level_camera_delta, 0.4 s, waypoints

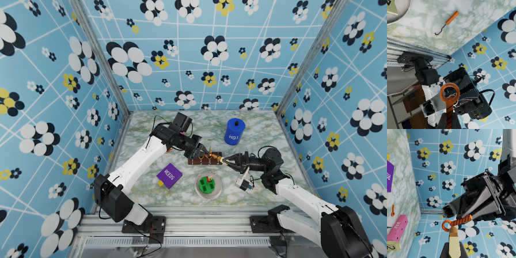R 134 628 322, -99 -2 11, 1 -100 -4, 8. L 58 607 348, 80 60 -7, 42 -48 77, 6. Camera 884, 0 78 62, 100 1 0

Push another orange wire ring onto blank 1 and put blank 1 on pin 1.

R500509502496502498492 L499502502500498501494
